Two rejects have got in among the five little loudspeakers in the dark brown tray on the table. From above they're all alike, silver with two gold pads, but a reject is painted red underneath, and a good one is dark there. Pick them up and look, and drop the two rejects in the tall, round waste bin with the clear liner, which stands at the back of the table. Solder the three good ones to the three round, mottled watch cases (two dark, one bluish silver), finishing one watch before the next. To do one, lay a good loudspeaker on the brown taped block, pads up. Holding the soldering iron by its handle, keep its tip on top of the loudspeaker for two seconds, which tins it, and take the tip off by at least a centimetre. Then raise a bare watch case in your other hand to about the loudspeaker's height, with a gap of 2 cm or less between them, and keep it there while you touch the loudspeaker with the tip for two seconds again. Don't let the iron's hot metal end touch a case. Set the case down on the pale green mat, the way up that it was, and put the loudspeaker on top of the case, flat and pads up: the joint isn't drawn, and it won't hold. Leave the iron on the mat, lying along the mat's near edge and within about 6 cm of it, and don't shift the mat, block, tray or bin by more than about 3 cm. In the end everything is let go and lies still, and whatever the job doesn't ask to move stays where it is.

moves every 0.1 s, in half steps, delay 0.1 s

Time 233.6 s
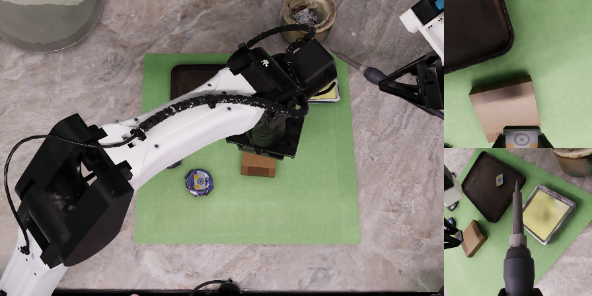C572 R556684334425563518560554559018 L514702314510600503595492471025

L469532492497498519500
L471534491496498518500
L471530491496498518500
L470530489496498518500
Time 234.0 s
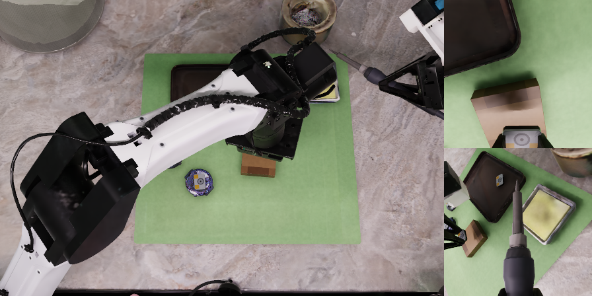C572 R556684334425563518560554559018 L513705314507600502596494472025

L470532489494498518500
L470530489494498518500
L470526489496500518500
L473518491498500515500
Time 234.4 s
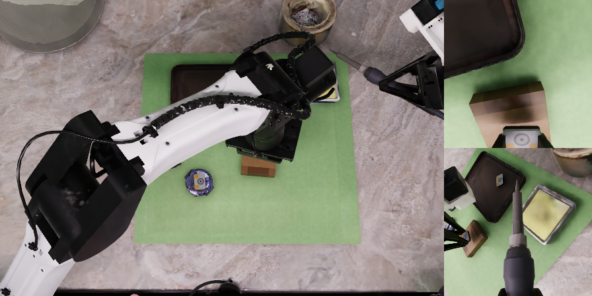C572 R556684334425563518560554559018 L513707313505600501596495472025

L473514493498500515500
L473512493497500513500
L473512493497500513500
L475512492497500513500
